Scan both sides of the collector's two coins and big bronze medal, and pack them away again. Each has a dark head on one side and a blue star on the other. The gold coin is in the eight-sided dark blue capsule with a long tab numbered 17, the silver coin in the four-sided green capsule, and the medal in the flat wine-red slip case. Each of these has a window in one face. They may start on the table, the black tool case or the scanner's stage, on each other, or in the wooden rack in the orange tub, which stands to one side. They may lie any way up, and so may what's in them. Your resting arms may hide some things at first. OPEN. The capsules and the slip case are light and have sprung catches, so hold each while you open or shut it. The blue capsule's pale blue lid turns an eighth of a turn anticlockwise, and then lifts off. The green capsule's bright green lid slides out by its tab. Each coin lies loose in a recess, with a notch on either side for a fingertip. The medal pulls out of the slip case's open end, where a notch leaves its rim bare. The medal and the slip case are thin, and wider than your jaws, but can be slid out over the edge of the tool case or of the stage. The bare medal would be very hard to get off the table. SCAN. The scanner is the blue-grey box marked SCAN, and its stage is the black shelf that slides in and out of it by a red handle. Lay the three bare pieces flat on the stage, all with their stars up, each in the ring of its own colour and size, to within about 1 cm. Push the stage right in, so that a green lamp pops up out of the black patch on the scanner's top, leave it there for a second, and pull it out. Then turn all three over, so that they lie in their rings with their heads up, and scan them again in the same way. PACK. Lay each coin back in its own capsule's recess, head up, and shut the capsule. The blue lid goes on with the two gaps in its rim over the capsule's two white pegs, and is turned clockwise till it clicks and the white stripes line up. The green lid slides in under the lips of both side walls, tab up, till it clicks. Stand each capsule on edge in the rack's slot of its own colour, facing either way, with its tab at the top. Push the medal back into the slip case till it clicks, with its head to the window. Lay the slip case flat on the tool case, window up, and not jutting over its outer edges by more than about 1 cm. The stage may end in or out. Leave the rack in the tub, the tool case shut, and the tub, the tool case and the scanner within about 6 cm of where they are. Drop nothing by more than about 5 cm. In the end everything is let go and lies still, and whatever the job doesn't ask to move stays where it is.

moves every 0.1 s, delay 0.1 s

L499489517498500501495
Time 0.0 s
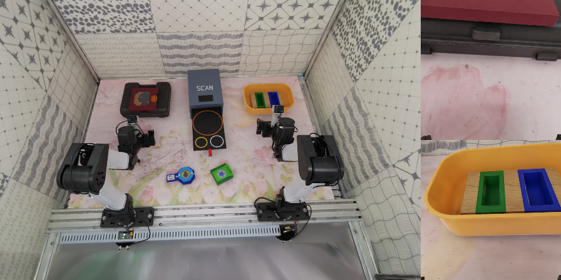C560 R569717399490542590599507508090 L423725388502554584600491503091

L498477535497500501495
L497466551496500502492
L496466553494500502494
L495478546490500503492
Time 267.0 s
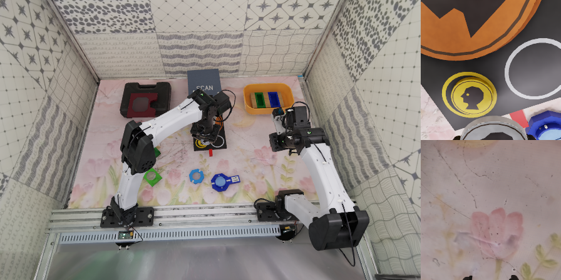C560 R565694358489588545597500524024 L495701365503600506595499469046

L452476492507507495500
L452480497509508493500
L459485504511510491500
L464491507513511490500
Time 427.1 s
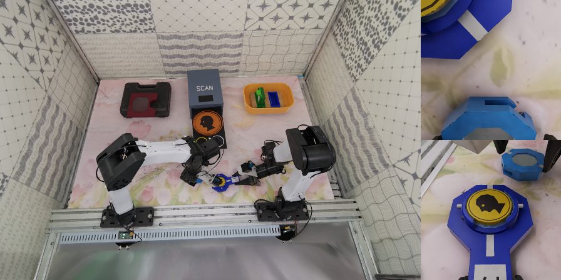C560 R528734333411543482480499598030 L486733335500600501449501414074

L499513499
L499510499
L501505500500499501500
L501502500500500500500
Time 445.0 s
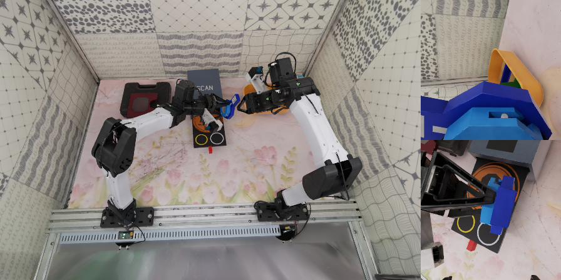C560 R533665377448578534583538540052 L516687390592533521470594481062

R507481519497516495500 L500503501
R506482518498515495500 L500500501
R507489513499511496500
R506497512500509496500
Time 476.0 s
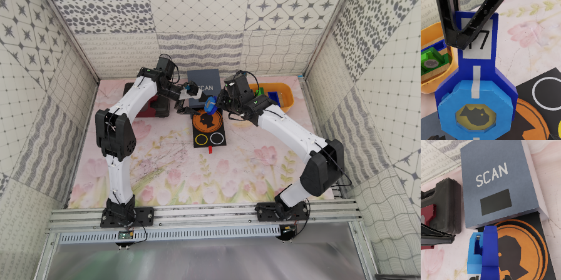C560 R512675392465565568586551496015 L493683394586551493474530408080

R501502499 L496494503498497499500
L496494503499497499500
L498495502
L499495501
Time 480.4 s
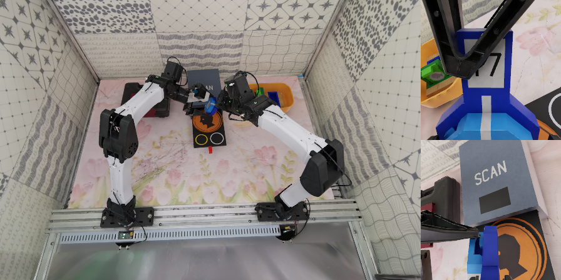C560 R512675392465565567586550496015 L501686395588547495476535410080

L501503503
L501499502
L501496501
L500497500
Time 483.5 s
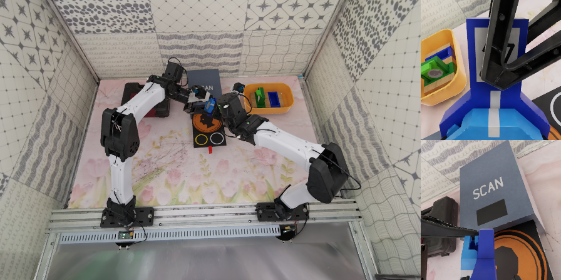C560 R511678390476549584587549496027 L501687396588547495476534409062

R502494502504503501480
R501498500502501501490
R500499500501501501494
R500499500501501501494
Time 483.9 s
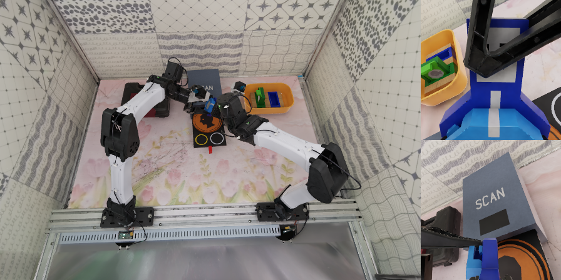C560 R511677391478547586587550496015 L501687396588547495476535409062

R500499500501501501494
hold
hold
hold
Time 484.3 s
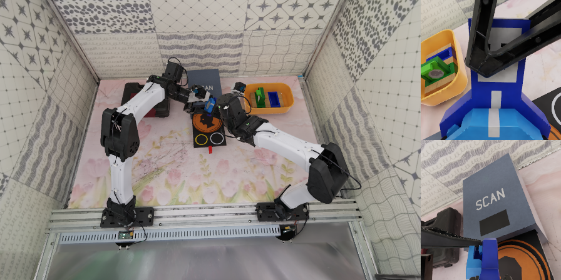C560 R511677390478546586586550495015 L501687396588547495476535409062

hold
L500501499503502500490
L499500499507504500490
L499500499507504500519
L500500499505503500519
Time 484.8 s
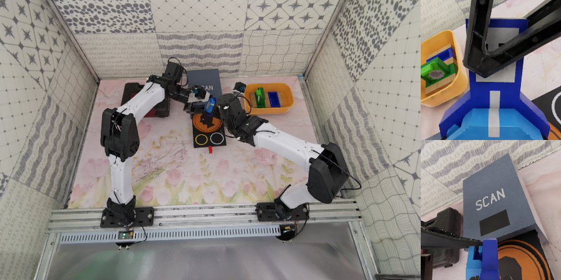C560 R511677390478546586586550495015 L501687395589546494474538411073

L500500499503502500514
R499497500
R499496500 L498502502
R499496500 L498503502502499502500
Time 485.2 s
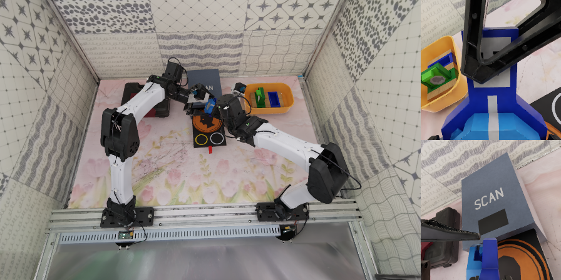C560 R511677390478546586586550495015 L501686395589545493473540412079

R499496500 L488498503502499502500
R499496500 L477493505501498502500
R512498508498499497490 L471490506501498502500
R525499516496498495490 L470486505
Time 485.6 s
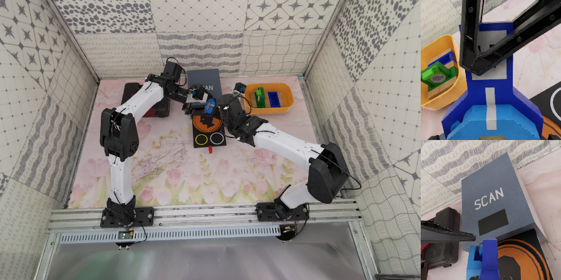C560 R511678390478546586587550495015 L497686397589546495474540412079

R534500522494496492490 L474486500
R525498517496496494490 L485489495
R520498514495492493490 L487499496496500504491
R519501515494490492490 L487507498494499507491
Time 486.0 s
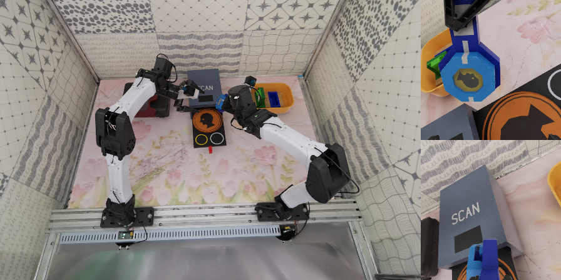C560 R523678397484551584589544490015 L491683397588547495474540412076

R524502518492490492490 L485513501492498509494
R531504523492492491490 L483525504490496512489
R529510523490490490490 L481534504487495515489
R525514521489489489490 L481534504487495515494
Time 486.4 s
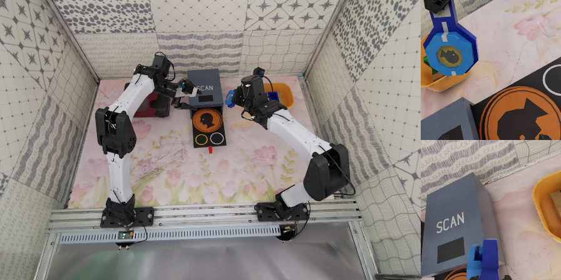C560 R534676405485556581592537491015 L488685399585552494473534410061

R526515520488489489490 L480532504488495515495
R527513520489489490490 L479530503488495515495
R527512520489489491490 L480530502489496515500
R529512520489489491490 L480530502488496516500
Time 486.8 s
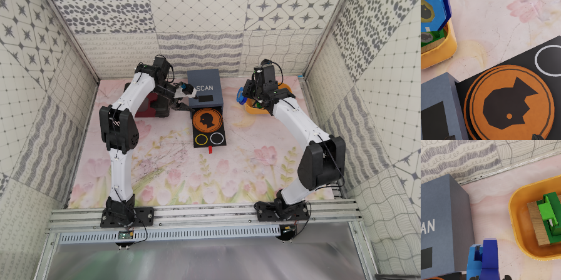C560 R546677413489564576596527492015 L484691401580560492474522406057

R529513520488489491490 L479531502488496516500
R528514519488489491490 L479531501487496516500
R529515519488489491490 L482525498489496513500
R529516518488489491490 L486518496492497509500
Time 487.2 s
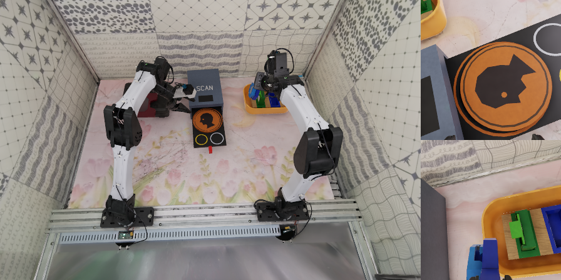C560 R557677421493570571598517494015 L480698403573567489474512404057

R529516517488490492490 L490512494494498507500
R530518517487490491490 L492509495495498505500
R531519517486490491490 L493509496495498505500
R530520516486490491490 L493509496495498505500
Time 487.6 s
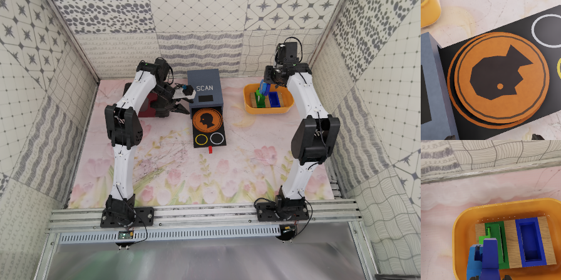C560 R570678431498576565600505498015 L479699402571569488475509404057

R530526515487491494490 L494508496496499504500
R530532513488492496490 L495507498497499503500
R528535512489493499490 L497505499
R516529506491493500490 L499504499
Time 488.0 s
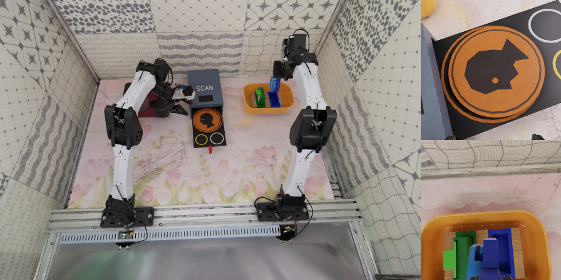C560 R580682437502579561600498500015 L478700402570571487476507403057

R508530503493494502490 L500504499
R502529501495494503490 L501503499
R502531503496494503490 L501502500
R500534505496495503490
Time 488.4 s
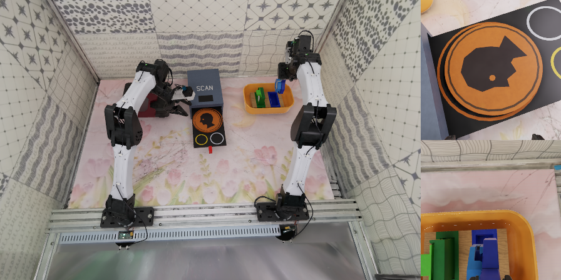C560 R584686438502581558600497502015 L478701401569571486476505403057

R501532504496496503490
R500530504497496503490
R498529502497496503490
R497529502497496504490
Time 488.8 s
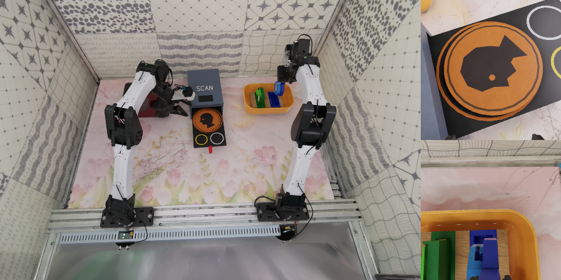C560 R585691439502582558600496502015 L478701401569571486476505403057

R497526501497496504490
R497523502498497503490
R498521501498497503490
R498519500498497503490
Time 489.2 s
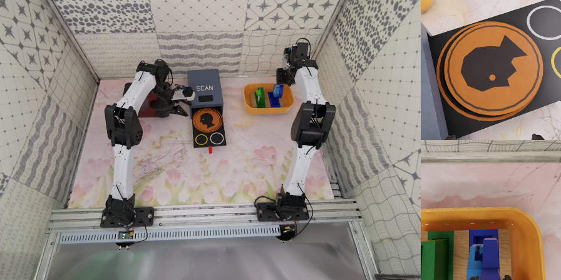C560 R585695439501582558600497503015 L478701401569571486476505403057

R498515500498497503490
R498512500498497503490
R498511500498497503490
R497512499497497503490
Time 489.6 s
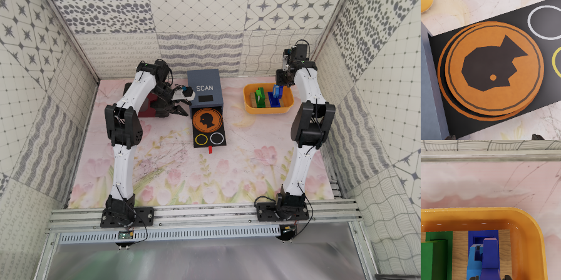C560 R585696440501582558600497503015 L478701401569571486476505403057

R498512499497497503490
R498511499497498502490
R498510499497499502490
R498506499
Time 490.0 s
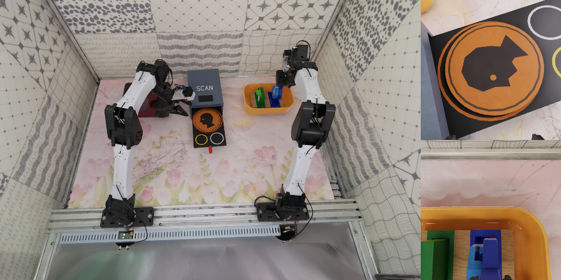C560 R584698440498583556600499505015 L478701401569571486476505403057

R499502498
hold
R500498499
R500498499
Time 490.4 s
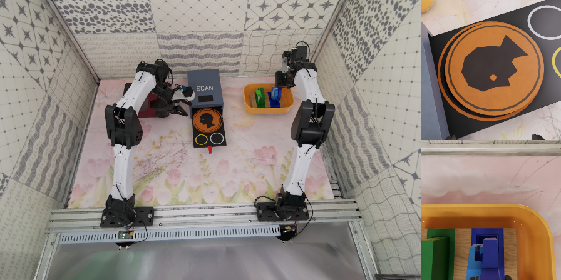C560 R584699439497583555600500505015 L478701401569571486476505403057

R500498500
R500497500
R500497501
R500497501
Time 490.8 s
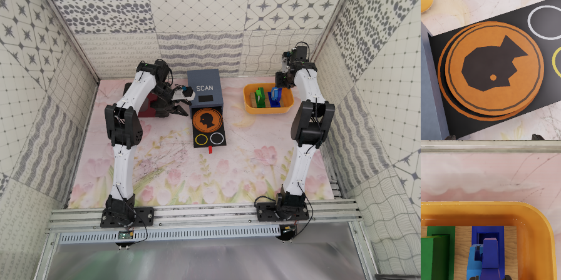C560 R584699439497583555600500505015 L478701401569571486476505403057

R501497501
R500497501
R500497501
R500498501
R500498501
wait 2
R500503500
R500506500
R500509500
R500512500
R500515499
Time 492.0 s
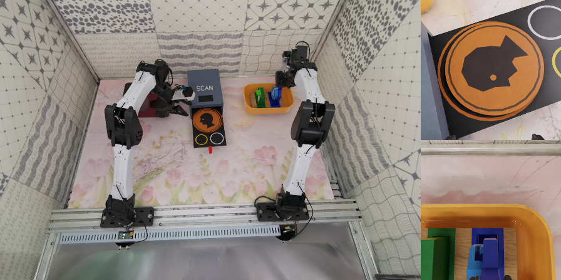C560 R584699440497583556600500505015 L478701401569571486476505403057

R501515499
R501511500
R500509501
R501510501
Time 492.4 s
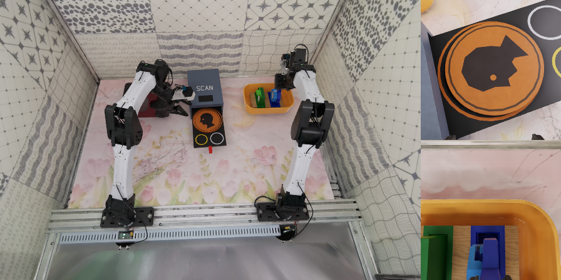C560 R584702439497583555600500505015 L478701401569571486476505403057

R500513500
R500511500
R500511500
R500512500
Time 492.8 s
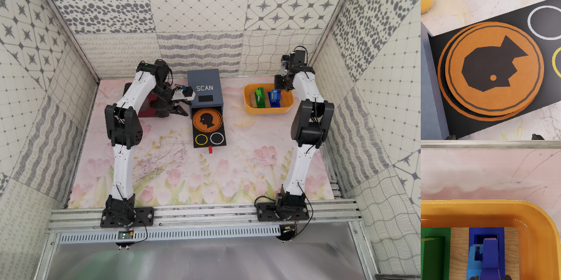C560 R584704440497583556600500505015 L478701401569571486476505403057

R499515499
R499514499
R499511499
R499508499
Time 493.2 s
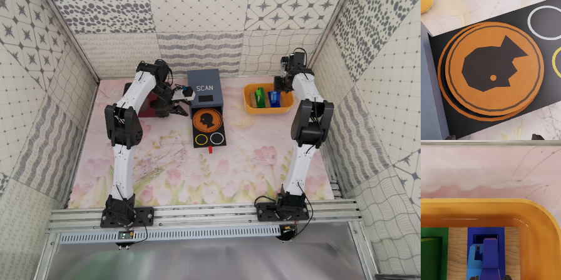C560 R584706440498583555600500505015 L478701401569571486476505403057

R499507499
R499506499
R499506499
R499505499
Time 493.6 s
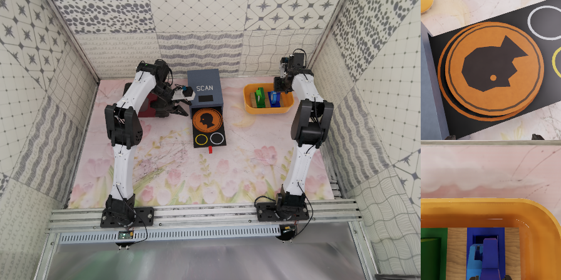C560 R584707440498583556600499505015 L478701401569571486476505403057

R499503499
R499502498
R500502498
R500502498
R499502499
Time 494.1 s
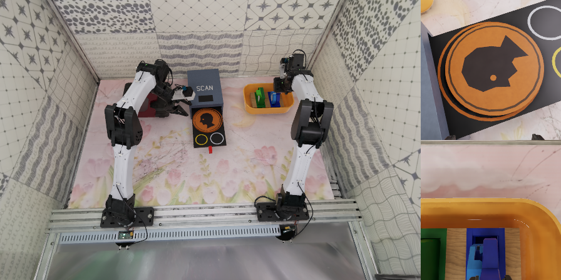C560 R584708440498583556600499505015 L478701401569571486476505403057

R499502499
R499502499
R500502499
R500502499
R499501499
R499502499
R499502499
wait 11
R500501499500499500518
R500501499500499500518
R500501499500500500515
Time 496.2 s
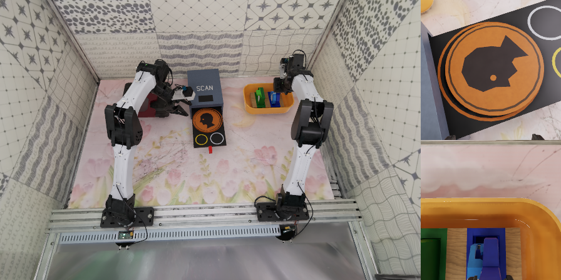C560 R584709439496583555600501506031 L478701401569571486476505403057

R502495502
R502494503
R502494503
R502480495
R503465487
R502450482
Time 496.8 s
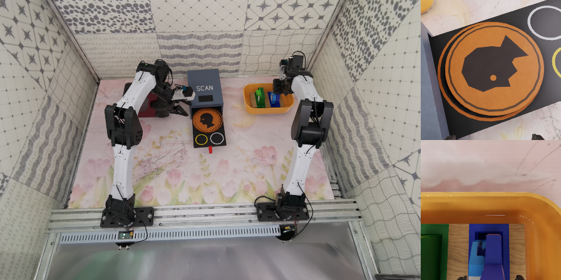C560 R584709438496584554600501506031 L478701401569571486476505403057

R503437479502500498500
R500437478502500501500
R497447475501500504500
R486473469497499512500
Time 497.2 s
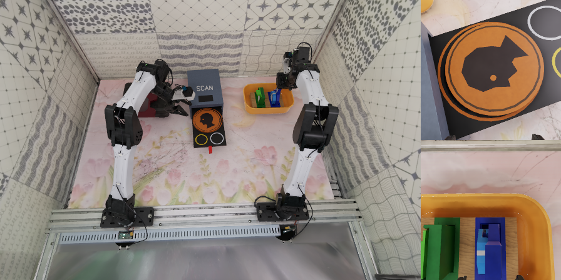C560 R583691432495582557600502506031 L478701401569571486476505403057

R476493466495498519500
R469506465494498524508
R465512465493498527508
R464509468495498528511
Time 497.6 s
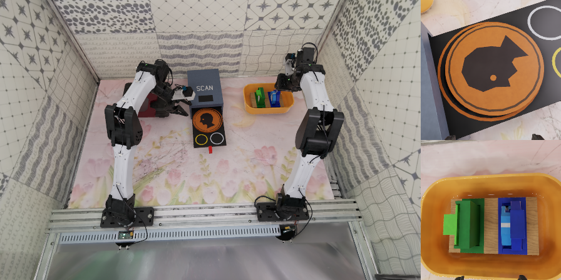C560 R577693423480584551598520506039 L478701401569571486476505403057

R464504471497498529507
R464500473499498529510
R464497475500498529507
R464498476501498529511
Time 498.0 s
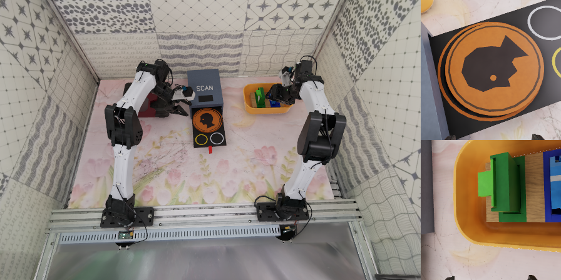C560 R567699412457579544589546503051 L478701401569571486476505403057

R464498477501498529507
R463498477501497529510
R462496477501497529507
R463496477501497530511
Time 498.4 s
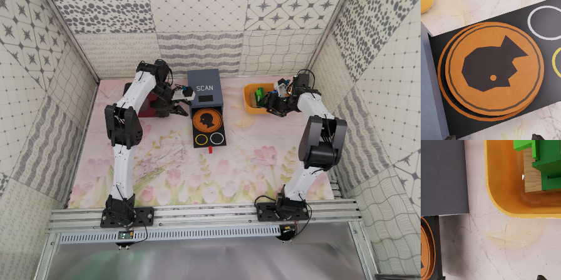C560 R557704403438567539573568500064 L478701401569571486476505403057

R463495477501497530507
R464495478501497530507
R463494478501497529500
R464492479502497528500
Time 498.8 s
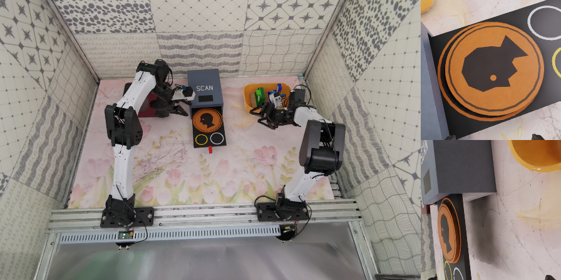C560 R547709393420548536549587493074 L478701401569571486476505403057

R468489483503497525500
R474487488505497522500
R483484496506497515500
R486484496506497513500
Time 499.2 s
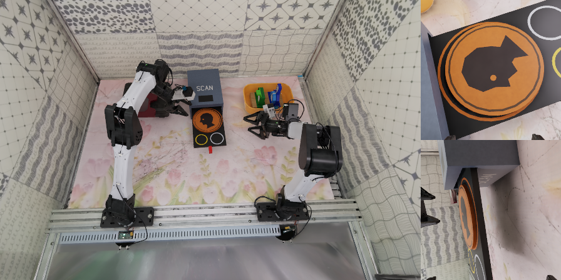C560 R540710388412533535532594491074 L478701401569571486476505403057

R487486496505497511500
R487493492503497510500
R487495492502497509500
R489495494503498508500
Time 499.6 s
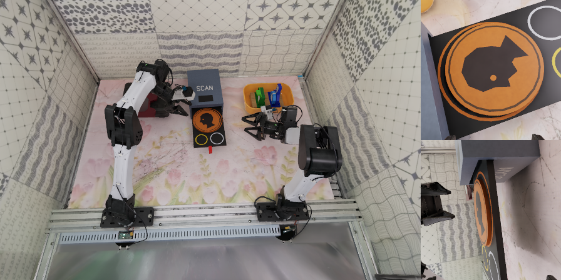C560 R538709386410525535524597492074 L478701401569571486476505403057

R490497494502498508500
R490500493501498507500
R491500494501497507500
R493499496502497505500
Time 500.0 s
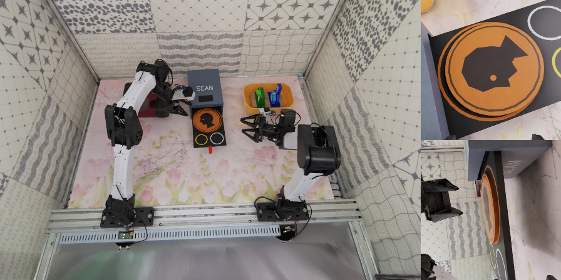C560 R535709384408520535518598492074 L478701401569571486476505403057

R495498497502498503500
R497498497502498501500
R497500497
R497500496
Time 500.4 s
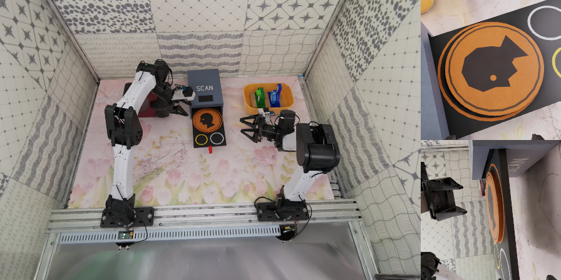C560 R535708385408517535516598492074 L478701401569571486476505403057

R497500496
R497501497
R498501498
hold
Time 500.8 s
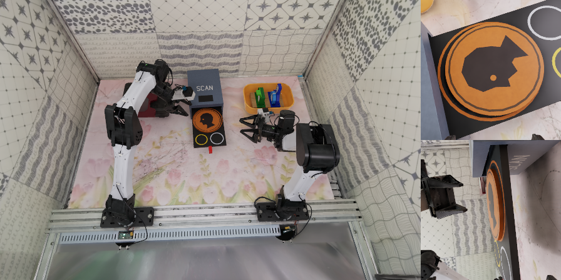C560 R534708384407517534515599493074 L478701401569571486476505403057

hold
hold
L508510496498498500505
L514518493497496501505
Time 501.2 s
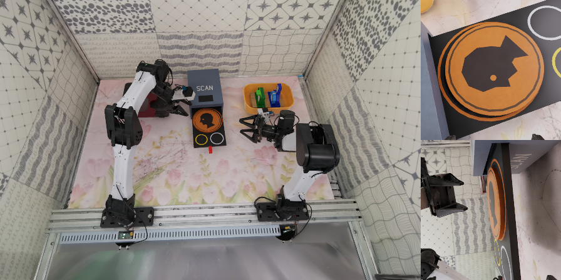C560 R534708384407517534515599494074 L478701402570571487476505403058

L514520493496496502500
L515513495499496501507
L512505500503496500507
L507506500502496501500
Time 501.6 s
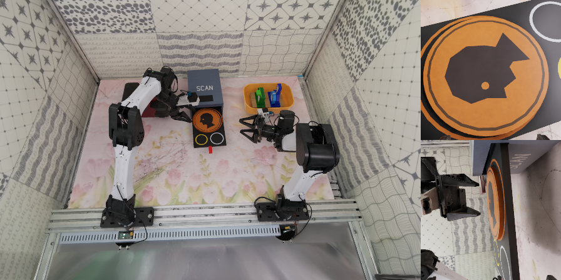C560 R534708384407517534515599494074 L482710398569571483479498402067

L504504502503497501500
L504502503504498500500
L502503501504499501500
L501500500503499501500
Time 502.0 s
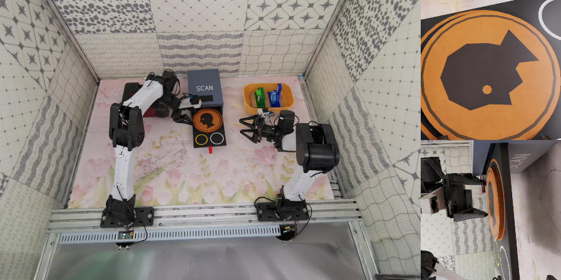C560 R534708384407517534515599494074 L483714399569570485481498402067

L501498501504499501500
L501501500503499501500
L501504499
L501505499
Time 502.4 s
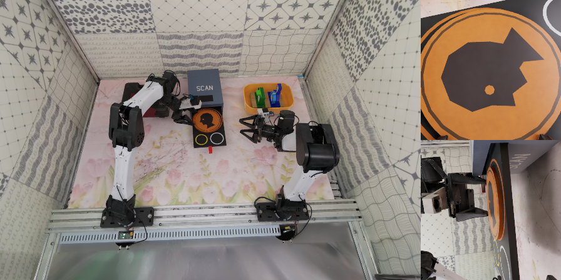C560 R534708384407517534515599494074 L484714399570570486481499402067

L501505499
L500505499
L500504498
L500505498
L500505498
L500504498
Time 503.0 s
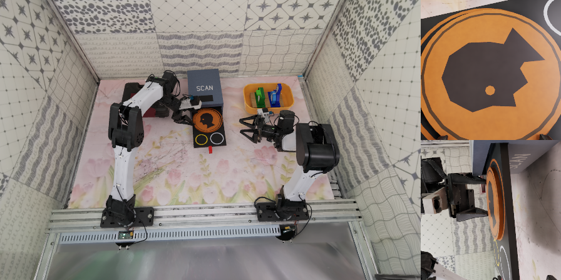C560 R534708384407517534515599494074 L484714399570570487482500402067

L500504498
L500504499
L505504497
L509504496
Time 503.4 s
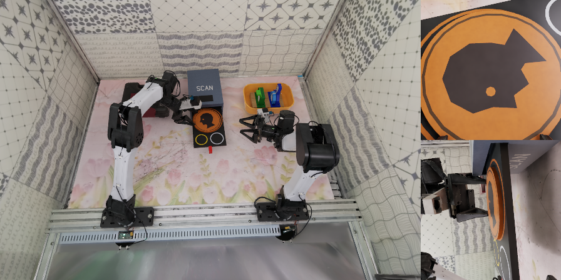C560 R534708384407517534515599494074 L484714399570570488482501402067

L513504495
L517504495
L519504494
L522504494
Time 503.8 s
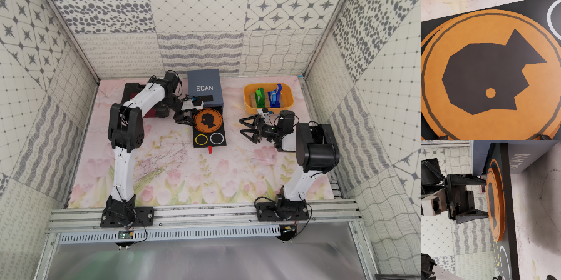C560 R534708384407517534515599494074 L486714398569572488484499401067

L524504494
L526504494501503499500
L522505496501503498500
L518505498501503498500
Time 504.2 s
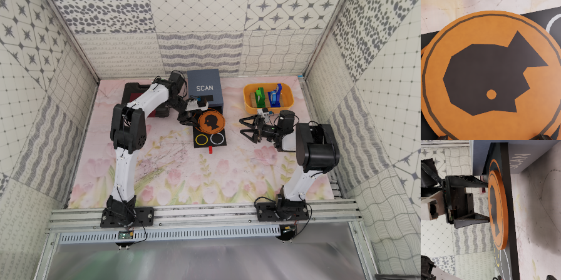C560 R534708384407517534515599494074 L492714396568572487484498401067

L514505501501502498500
L515505501502502498500
L514505502502502498500
L516503501502502498500
